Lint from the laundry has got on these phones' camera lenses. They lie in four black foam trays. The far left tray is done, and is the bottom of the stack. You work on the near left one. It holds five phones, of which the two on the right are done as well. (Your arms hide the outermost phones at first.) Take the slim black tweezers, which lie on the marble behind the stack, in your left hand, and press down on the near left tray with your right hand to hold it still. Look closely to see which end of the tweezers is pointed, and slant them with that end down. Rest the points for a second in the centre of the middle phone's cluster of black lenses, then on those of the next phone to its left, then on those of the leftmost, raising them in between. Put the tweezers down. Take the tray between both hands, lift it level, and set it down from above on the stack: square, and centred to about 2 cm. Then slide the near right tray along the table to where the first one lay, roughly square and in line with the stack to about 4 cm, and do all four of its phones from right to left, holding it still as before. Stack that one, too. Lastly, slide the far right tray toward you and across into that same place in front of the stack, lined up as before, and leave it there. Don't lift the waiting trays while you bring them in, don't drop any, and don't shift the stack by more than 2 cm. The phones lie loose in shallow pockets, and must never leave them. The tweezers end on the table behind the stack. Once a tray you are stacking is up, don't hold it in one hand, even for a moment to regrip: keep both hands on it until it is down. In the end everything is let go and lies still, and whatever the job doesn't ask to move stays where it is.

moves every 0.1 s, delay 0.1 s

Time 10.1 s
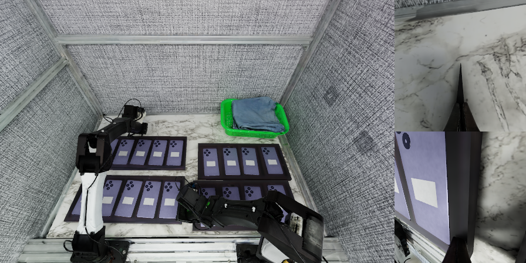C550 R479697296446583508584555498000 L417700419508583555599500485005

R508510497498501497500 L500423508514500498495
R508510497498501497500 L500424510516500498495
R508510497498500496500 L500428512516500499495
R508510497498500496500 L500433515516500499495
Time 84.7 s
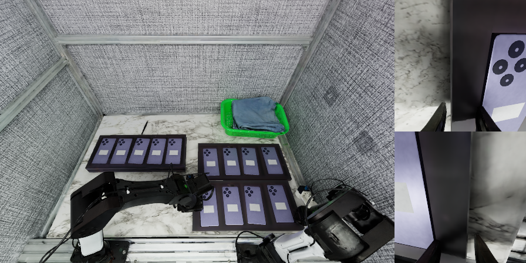C550 R606698293480598504598520500035 L497698305520598503598480504033

R489503498500500502488 L498507498502499503489
R492502499501501499489 L496506498502499506489
R494500500501501498489 L498503499502498506489
R495499501501501497490 L501500501503498505490
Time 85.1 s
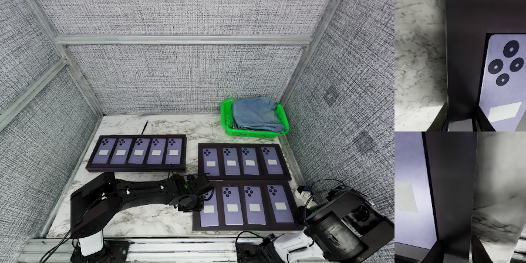C550 R605698293480598506598520500031 L498698305520598504598480504029

R497498502501501497490 L503497502504498503490
R498496503501501497490 L504494503504498501490
R500495504 L505492504504498500490
R500496503 L503494503504498501490
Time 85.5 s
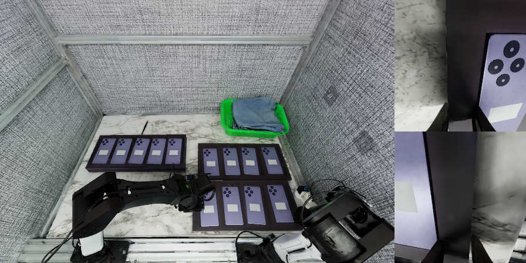C550 R605698293482598507598518500031 L498698305518598504598481504029

R500497502 L501496502504498502490
R500499502 L498498501503498503490
R499499501 L498498501503498503490
R500499502 L498498501503498503490
R500499502 L498498501503499503490
R499499501 L498498501503499503490
R500499502 L498498501503499503490
R500499502 L498498501502499502490
